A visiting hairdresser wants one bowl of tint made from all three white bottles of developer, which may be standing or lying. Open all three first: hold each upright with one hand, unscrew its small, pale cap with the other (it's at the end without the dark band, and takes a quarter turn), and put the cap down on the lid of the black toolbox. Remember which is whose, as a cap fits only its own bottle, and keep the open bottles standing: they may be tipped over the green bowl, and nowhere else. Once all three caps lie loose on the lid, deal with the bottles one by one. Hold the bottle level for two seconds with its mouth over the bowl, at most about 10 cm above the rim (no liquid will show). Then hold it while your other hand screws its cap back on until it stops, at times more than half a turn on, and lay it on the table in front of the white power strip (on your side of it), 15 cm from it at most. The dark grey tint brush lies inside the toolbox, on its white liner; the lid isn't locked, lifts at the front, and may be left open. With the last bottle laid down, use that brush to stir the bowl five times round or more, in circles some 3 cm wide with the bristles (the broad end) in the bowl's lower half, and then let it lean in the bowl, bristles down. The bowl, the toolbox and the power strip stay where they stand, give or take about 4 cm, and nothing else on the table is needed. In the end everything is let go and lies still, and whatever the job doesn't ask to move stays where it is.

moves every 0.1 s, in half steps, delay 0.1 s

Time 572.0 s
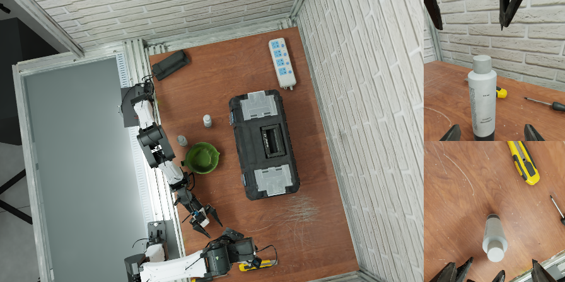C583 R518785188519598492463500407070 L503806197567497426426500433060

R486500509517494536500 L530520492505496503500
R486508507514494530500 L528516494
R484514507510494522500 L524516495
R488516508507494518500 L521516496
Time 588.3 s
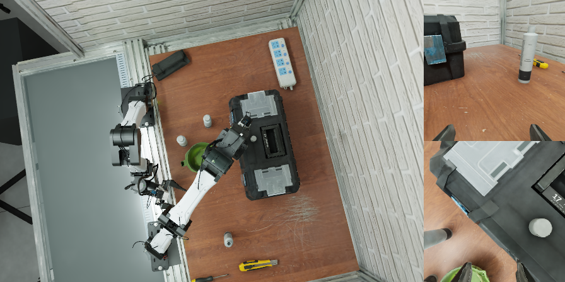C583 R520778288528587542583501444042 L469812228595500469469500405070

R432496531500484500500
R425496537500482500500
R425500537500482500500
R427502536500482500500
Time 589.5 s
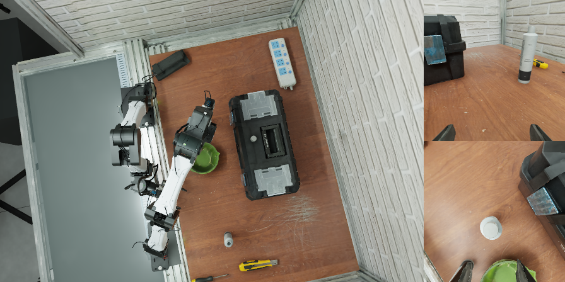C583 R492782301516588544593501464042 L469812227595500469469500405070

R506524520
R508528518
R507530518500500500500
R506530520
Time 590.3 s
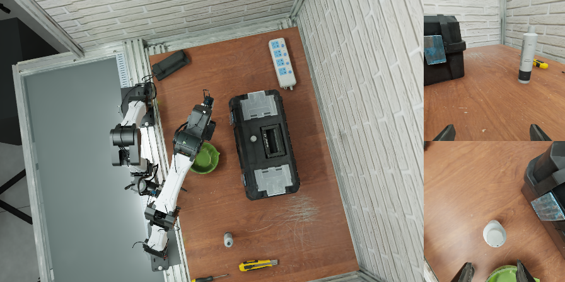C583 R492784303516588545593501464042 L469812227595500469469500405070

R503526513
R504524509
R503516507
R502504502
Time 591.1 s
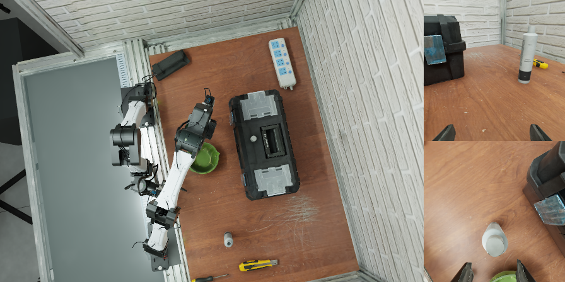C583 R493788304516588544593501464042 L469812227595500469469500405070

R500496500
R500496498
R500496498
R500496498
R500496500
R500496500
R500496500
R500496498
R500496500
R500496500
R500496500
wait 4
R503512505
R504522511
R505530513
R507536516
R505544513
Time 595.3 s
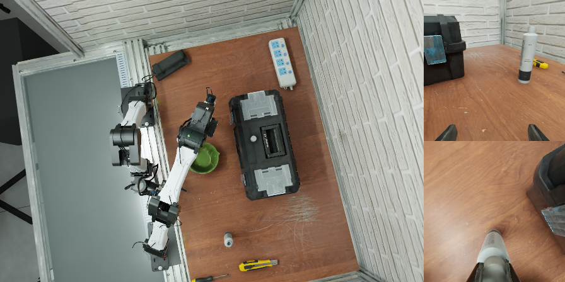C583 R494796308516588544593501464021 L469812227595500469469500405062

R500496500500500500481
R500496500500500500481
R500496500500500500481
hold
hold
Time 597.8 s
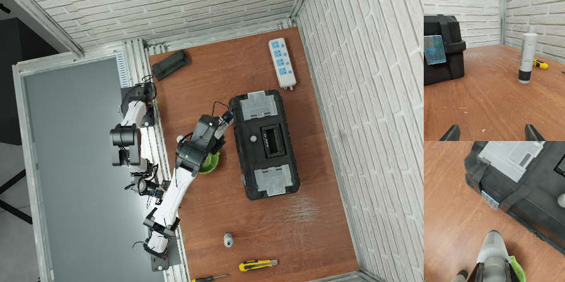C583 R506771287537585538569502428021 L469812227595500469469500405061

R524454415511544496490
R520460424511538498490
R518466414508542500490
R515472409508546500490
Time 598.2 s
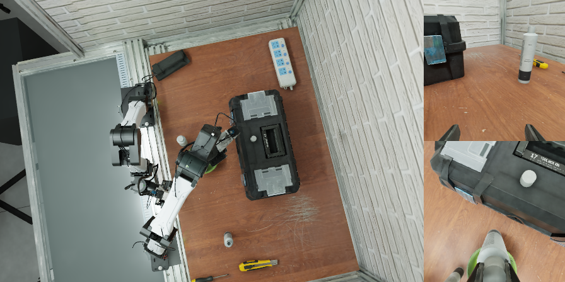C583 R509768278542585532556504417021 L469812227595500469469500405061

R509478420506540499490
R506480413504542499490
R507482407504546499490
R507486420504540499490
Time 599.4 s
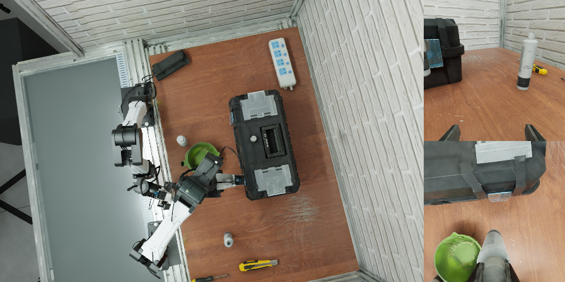C583 R510773245545589506504504400020 L473810225595498469469497405061

R496504411497540493490 L544508483508504500500
R495506405497542493490 L551508480508504502500
R496508401495544493490 L555508479508504502500
R495508409495540493490 L549510480508504502500
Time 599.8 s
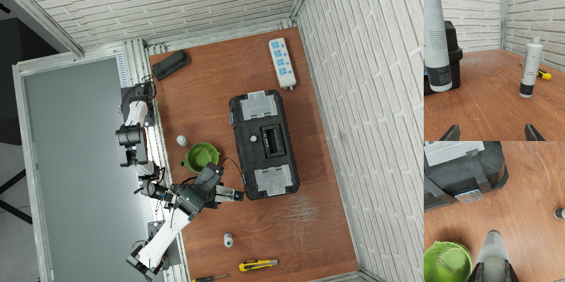C583 R509776233543590496485503401020 L481809223595499469469498405061

R495512407495540493490 L554508479506504501500
R493514409495540493490 L551510480508504502500
R494512421495534493490 L543512482508504502500
R497518438496526491490 L542512486506504501500
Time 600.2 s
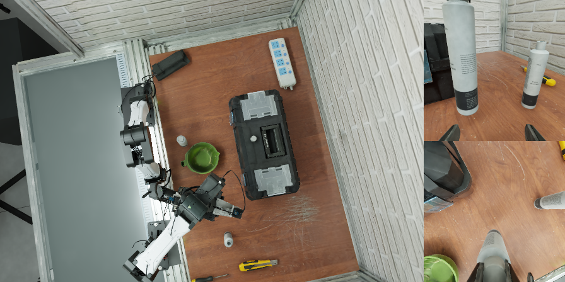C583 R508780222541590487467501406020 L489807221595498470469498405061

R497524454496518489490 L536514485506504501500
R498528461496516491490 L533514487506504501500
R502522470496512489490 L529514490506502501500
R505514475498508489490 L524512493506502501500
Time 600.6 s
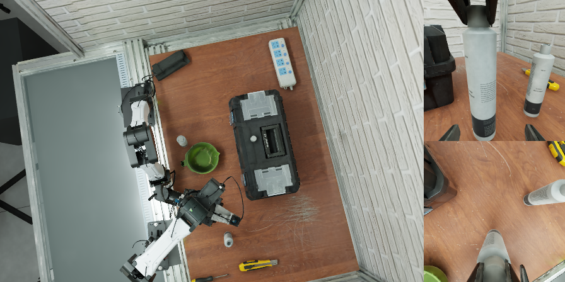C583 R507786218539591483461500408020 L493807219595498469469498405061

R505510477498506489490 L520514494
R503506476496506489490 L519514496
R503506478496504489490 L519514496
R501508478496504491490 L519514496
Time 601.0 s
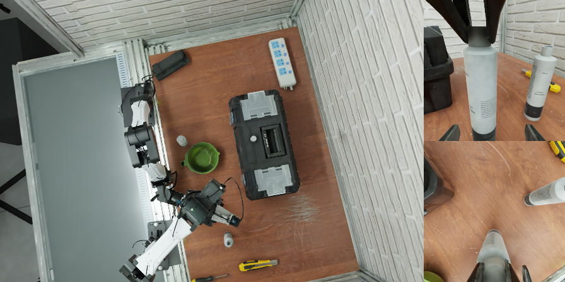C583 R507789218539590483460500408020 L495806218595498469469499405061

R501508478496504491490 L517514495
R501502478496504491490 L515514499
R501496478496504491490 L513514499
R501492478496504491490 L510514500
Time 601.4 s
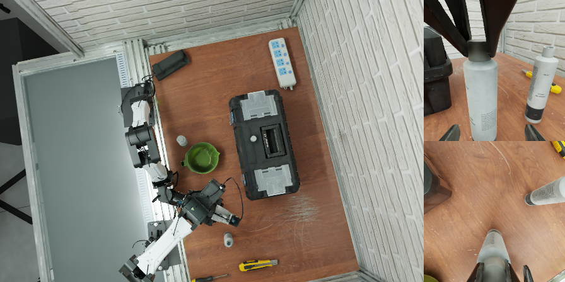C583 R507791218539590483460500408020 L496806218595499469469499405061

R501492478496504491490 L510514500
R499492477496504491490 L510514500
R499492477496504491490 L508512500
R500490480495504493490 L504506501
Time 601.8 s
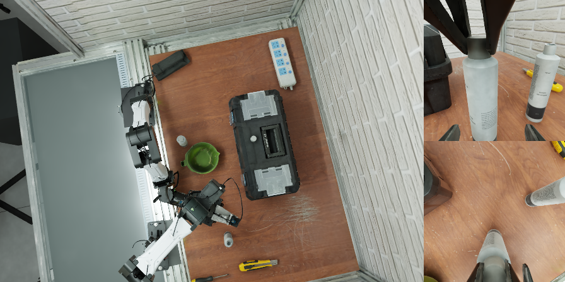C583 R507791217541590483460501409020 L497808218595499468468500405061

R501494486497502495490 L500502498
R502498492
R499502496
hold
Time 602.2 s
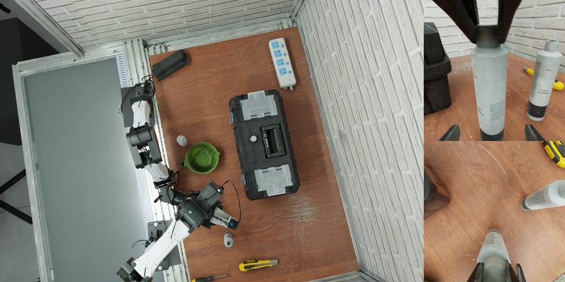C583 R507790215543588481459501409020 L497808218595500468468501405061

hold
hold
R500510502
R502516502
R501518504
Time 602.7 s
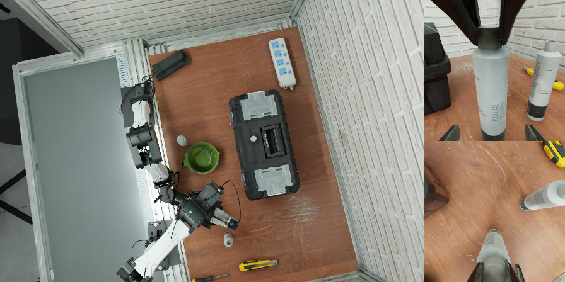C583 R507791215542588480459499409020 L497808218595500468468501405061

R503516507
R503514507
R503518505
R501516504
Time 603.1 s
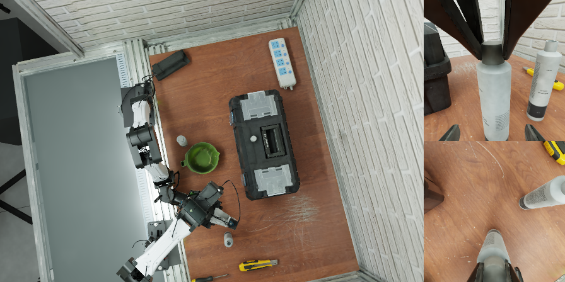C583 R507794214542589480459499409020 L497808218595500468468501405061

R503510505
R503504507
R505500507
R503498507
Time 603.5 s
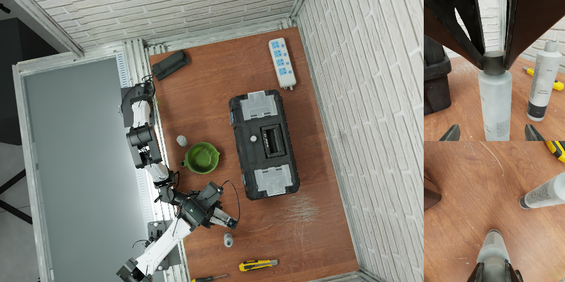C583 R507796214542588480459499409020 L497808218595500468468501405061

R501498504
R501498504
R501498504
hold
hold
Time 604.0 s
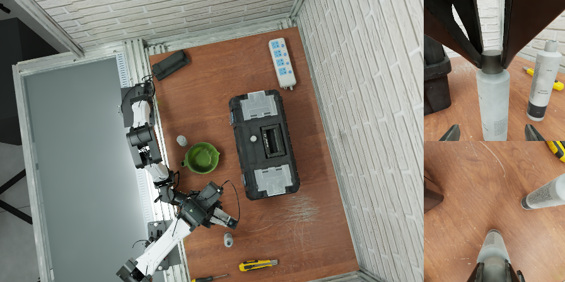C583 R507795215543588481459500409020 L497808218595500468468501405061

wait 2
R500500502500500500514 L504502499
R500500502500500500514 L507504497
R498502502500500502512 L511506494
R496502501 L518508493
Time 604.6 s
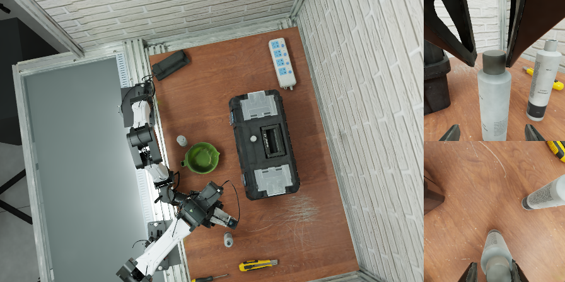C583 R507795215543588481458501409033 L497809217595500468468501405061

R494506501503498515500 L524510493
R491506502509496526500 L526512491
R491506504515496536500 L529514490
R489508506516494542500 L529516488
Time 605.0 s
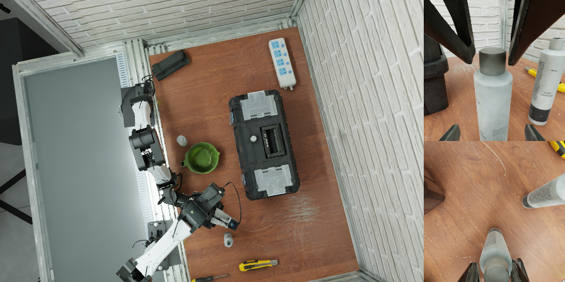C583 R508794214539591484457503410033 L501810216595499469469500405061

R484514509515492546500 L527516489
R480516510515490546500 L524516491
R479514512513490537500 L518512493
R480512510513490537500 L516510493
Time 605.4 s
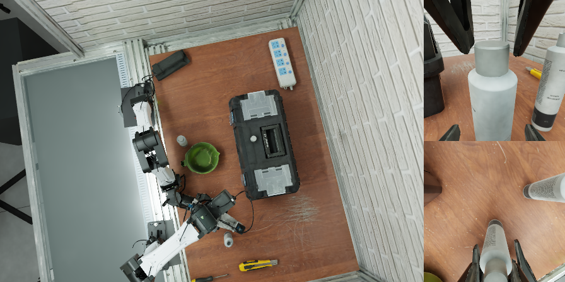C583 R508795214524597491456502410033 L505812215595499469469500405061

R481510510513490537500 L516510493
R484510509513492535500 L514510493
R488510508513494535500 L515512495
R490510508513496535500 L517512495
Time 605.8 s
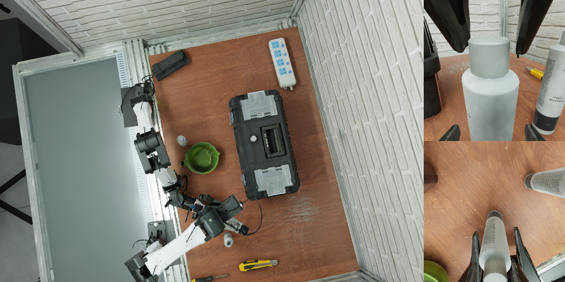C583 R508795214512599496457502410033 L506813214595499469469500405061

R492508509512496529500 L515508497
R488510510510494522500 L511506498
R484508509507494518500 L504504499
R486506509505494515500 L503504496
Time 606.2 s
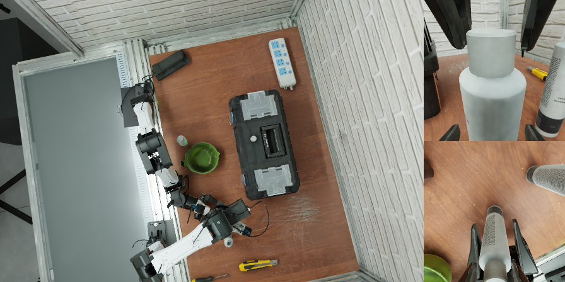C583 R508795214505600499456502410033 L508814214595499469469500405061

R488506508503496513500 L503504496
R490506508504496511500 L502504498
R492508507502496511500
R495504503501498506500
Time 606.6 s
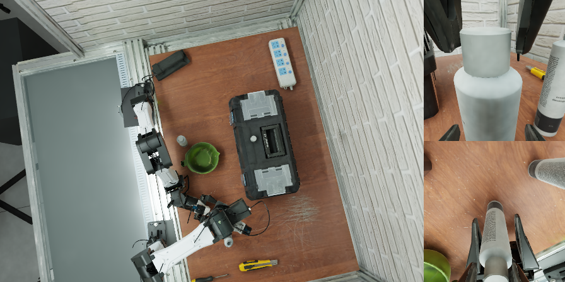C583 R507796215501600501457501410033 L508814213595500468468500405061

hold
hold
hold
hold
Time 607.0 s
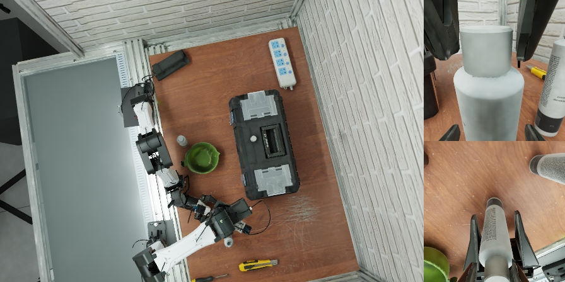C583 R507796215499600501458500409033 L508814213595500468468501405061

hold
R502500500500500498468 L500500500498500500460
R500500500500500500468 L500500500498500500460
R502500500500500498481 L500500500498500500460
R502500502500500498481 L498500498500500500469
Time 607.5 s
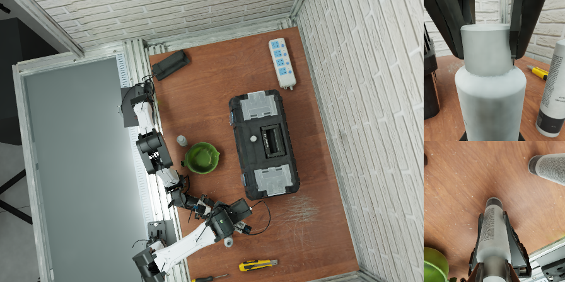C583 R507796214499600500458500409020 L509815214595500469469500405032

R502500502500500498481 L498498498500500500469
L498498498500500500469
R502500502500456500490
R502500502500412500490
R502500500500374500490
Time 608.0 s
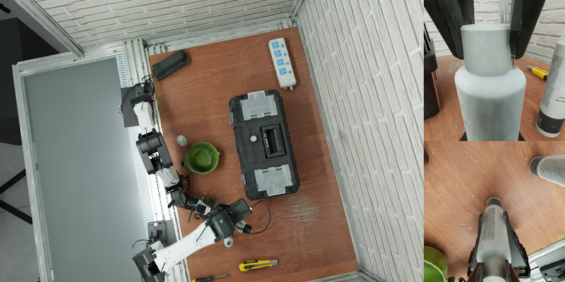C583 R507796215499600501469500405020 L509815214595500469469500405032

R500500500500352500490
R500500500500342500490
R500500502500340500490
R500500500500338500490
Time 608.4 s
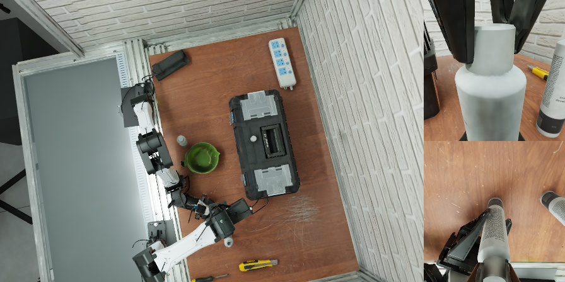C583 R507796215499600501538501408020 L509815214595500469469500405032

R500500500500338500490
R500490500500382500490
R500482500500426500490
R502478500500462500490
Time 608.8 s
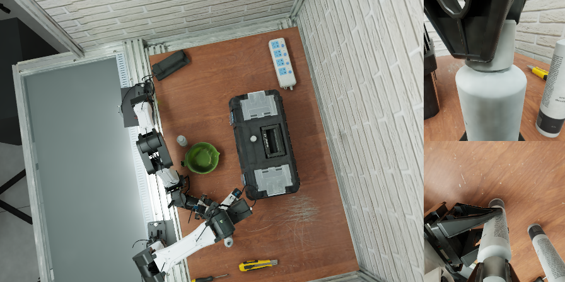C583 R506795214498600500585502447020 L509815214595500469469500405032

R500478500500480500490
R502482498500490500490
R500484498498494500490
R498484498
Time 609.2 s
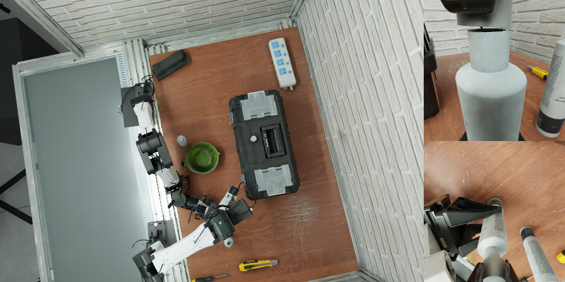C583 R507791215501600501589500454020 L509815214595500469469500405032

R495488495
R493494494497498505490
R493500494497498505490
R493504496497498505490
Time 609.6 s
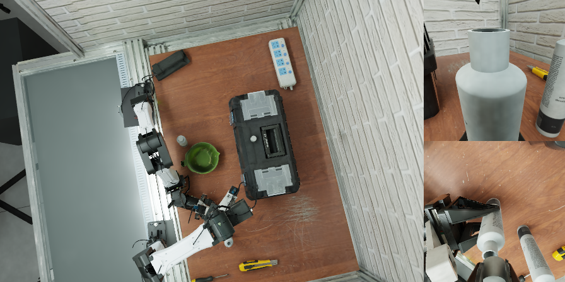C583 R507789215501600501589500454020 L509815214595500469469500405032

R495504497497498505490
R496504497
R496504497
R496502497
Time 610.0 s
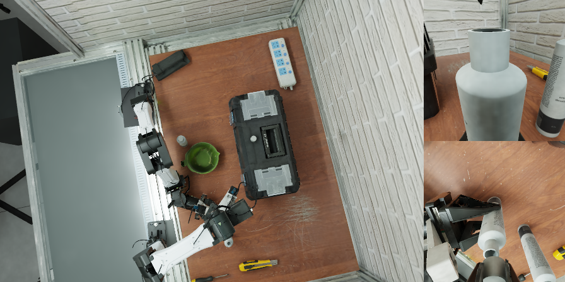C583 R507789214500600500589500455020 L509815213595500469469500405032

hold
hold
hold
hold
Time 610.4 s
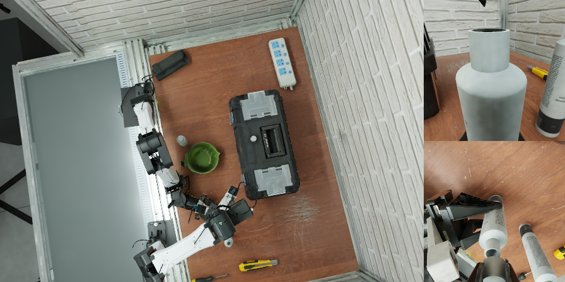C583 R506789214499600500589501455020 L509815213595500469469500405032

hold
R500490502 L500500502500500500539
R498478502500502502490 L500500502498500500539
R508472518504506499490 L500500502500500500533
R516472532507510495490
